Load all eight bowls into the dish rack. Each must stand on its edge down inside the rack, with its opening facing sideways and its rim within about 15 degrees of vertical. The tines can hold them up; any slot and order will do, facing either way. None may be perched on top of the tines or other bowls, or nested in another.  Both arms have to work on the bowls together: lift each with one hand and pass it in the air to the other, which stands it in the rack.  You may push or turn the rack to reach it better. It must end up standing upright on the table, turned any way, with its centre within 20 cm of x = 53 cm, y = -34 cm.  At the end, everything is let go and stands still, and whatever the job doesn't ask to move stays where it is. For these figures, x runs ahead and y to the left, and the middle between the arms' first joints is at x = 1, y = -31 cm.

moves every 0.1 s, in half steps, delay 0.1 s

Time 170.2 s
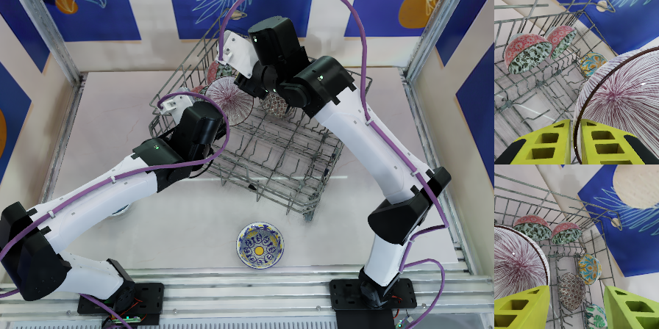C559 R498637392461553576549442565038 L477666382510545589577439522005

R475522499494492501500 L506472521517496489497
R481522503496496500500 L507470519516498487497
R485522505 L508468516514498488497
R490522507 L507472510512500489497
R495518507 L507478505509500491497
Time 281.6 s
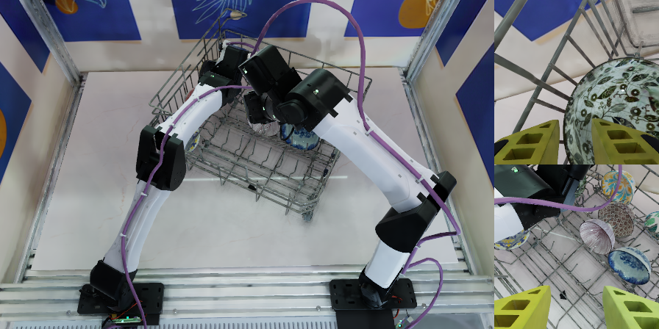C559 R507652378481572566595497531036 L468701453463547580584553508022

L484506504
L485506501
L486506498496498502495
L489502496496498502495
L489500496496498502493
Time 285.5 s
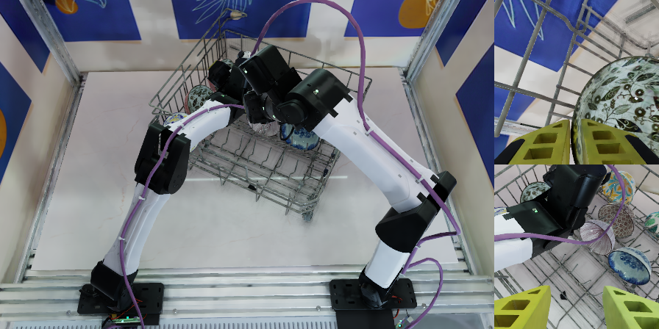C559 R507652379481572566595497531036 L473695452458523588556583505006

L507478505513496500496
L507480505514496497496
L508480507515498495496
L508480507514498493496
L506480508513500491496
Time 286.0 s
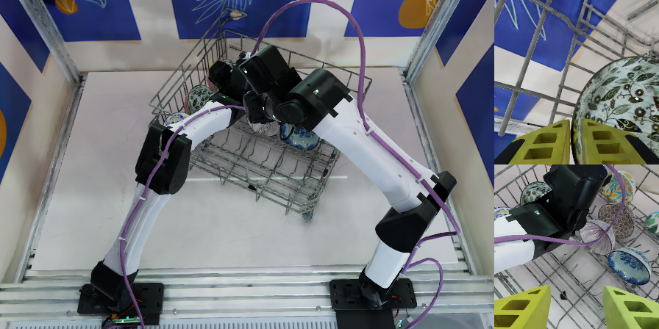C559 R507652379481572566595497531036 L473695451457521588553585506006

L505480506512500492496
L505480506508500494496
L505482504506500495496
L502484504504500495496
L501486502
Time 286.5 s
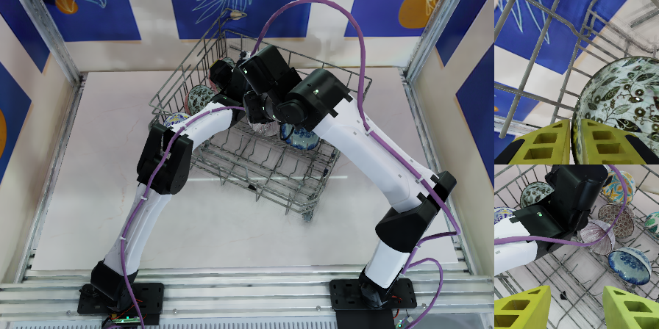C559 R507652379481572566595497531036 L473694452457519588554584509006

L500490500
L500492500
L500494500
L500496500
L500496500
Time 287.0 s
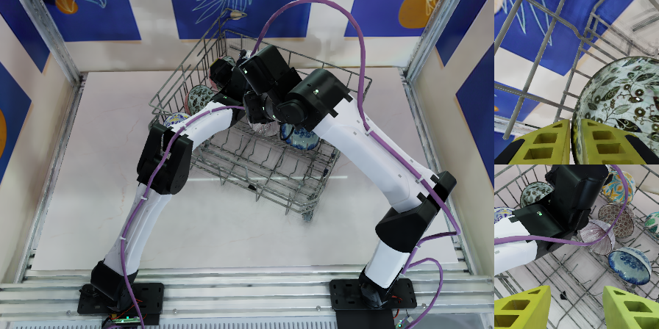C559 R507652379481572566595497531036 L474693452457518588555583510006

hold
hold
R500500500 L504494498504498512496
R496498500 L509488495508496525496
R494498501 L512480496509496531496
R494498501 L513484495508498534496
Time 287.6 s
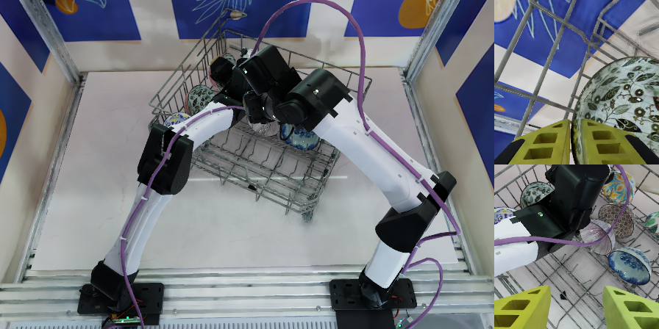C559 R507652378481572566595497531036 L474690452455513589552584513006

R493498504497500499500 L509484495503498528496
R491498505 L503480496500500522496
R493500504 L501470497500498513496
R496506497494502496500 L501460497499500507496
R498506496493502495500 L502440495500500500496
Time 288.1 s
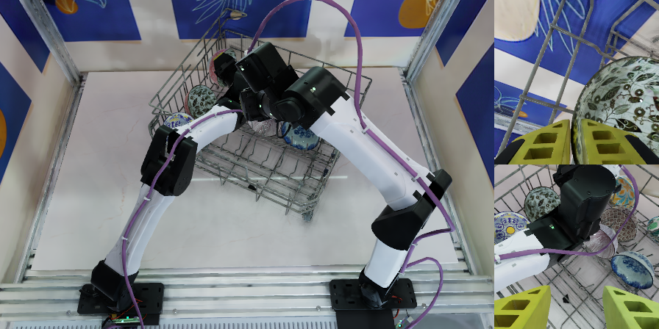C559 R505651380480572567595498531036 L476685452454505588542589517006

R496506497493502495500 L504424489498500496496
R500508496493502495500 L511418486500510487496
R502510495493502495500 L516410483506518477496
R503510496493502495500 L514414479511526470496
R501508497491502496500 L511416478517534462496
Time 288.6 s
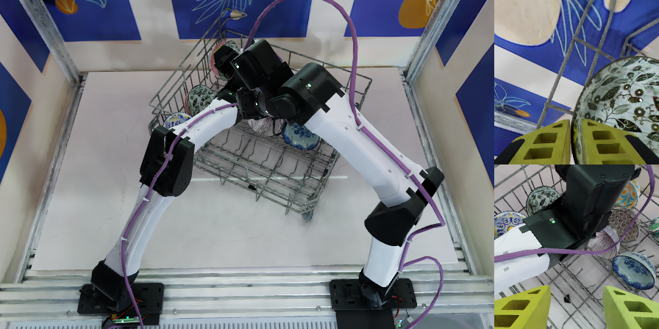C559 R503650380480572566595497532036 L477677451455506589549585519006

R501508497491502496500 L510430475518538460496
R501510497491502496500 L506438477520540456496
R504514494491502496500 L504438473521540453496
R503512496491504496500 L495430469522540451496
R503512496491504496500 L488416459525538447496
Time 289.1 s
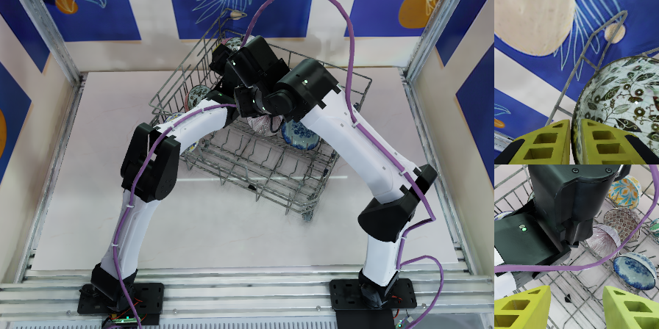C559 R502650381481573565595497532036 L479672446473509596569572513006

R501510497492504497500 L485406449526538446496
R503514496491502496500 L488402437528538445496
R503512496491502496500 L491404426528540445496
R501512497491502496500 L493412416526540446496
R504514498491502496500 L492420410526540449496
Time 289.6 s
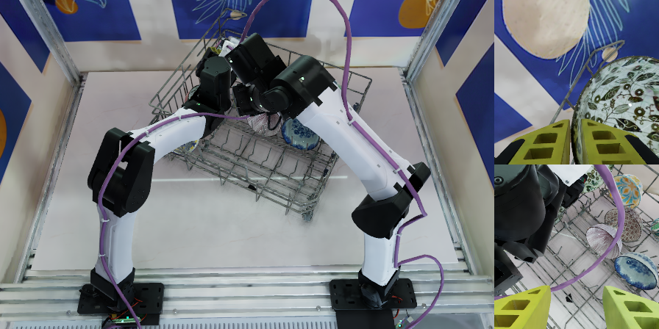C559 R501650381481574564595497532036 L476665436492507599587549504006

R505516497491502496500 L495428424524534459496
R505514497494502496500 L494434422521532462496
R506512499494504496500 L495438415519530463496
R506512499494504496500 L492446405519530466496
R505512502494504496500 L494446400520530465496
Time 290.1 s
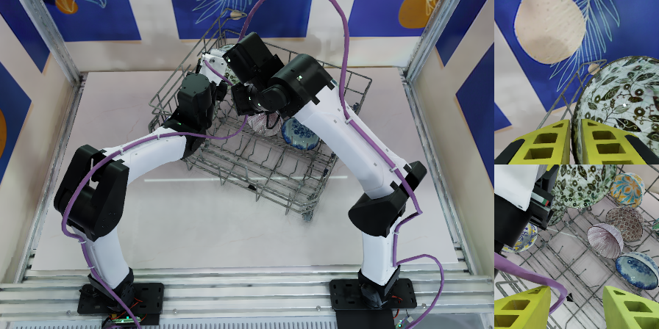C559 R500650382481575564595497532036 L474661421508502600595529492006

R505514502494504496500 L497446396521530467496
R507514501494504496500 L498452400519528468496
R509514500494504496500 L504456419517524476496
R509512500494504496500 L508456427516522478496
R507512501494502496500 L507462434514520484496
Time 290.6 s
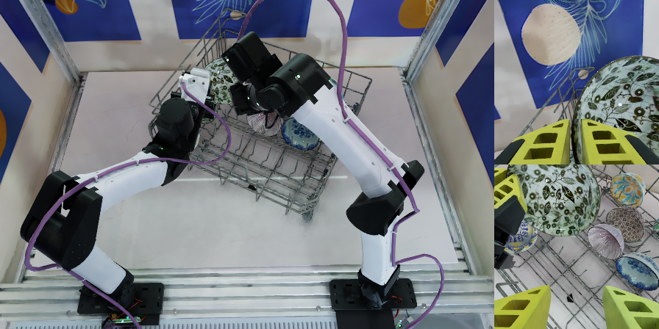C559 R500651382481575563595497532036 L471658406517495598598515484006

R507512501494502496500 L503470436512516487496
R506512499495502498500 L504470442512516489496
R506508499 L503472449511514490496
R504504500 L501476454511512490496
R505504502 L503478458510512493496
